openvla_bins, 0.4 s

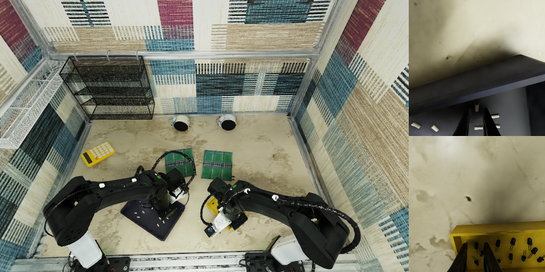R 100 330 839, 0 63 77, -60 -62 51, 19. L -157 307 870, 1 65 76, 64 58 -50, 15. Camera 884, -1 -63 -77

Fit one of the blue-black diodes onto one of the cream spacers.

127 130 132 127 130 126 50 128 128 128 128 128 128 38
